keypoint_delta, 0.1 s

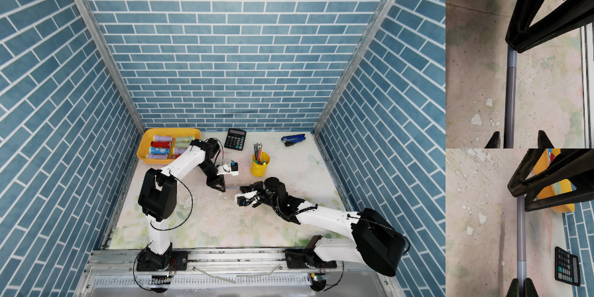R 94 757 389, -70 47 54, -1 -77 64, 6. L 5 752 393, 50 81 -30, 1 -36 -93, 32. Camera 883, 0 77 64, 100 0 0

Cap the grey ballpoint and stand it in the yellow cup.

R497498498499493504499503496 L496492500500498495504499504
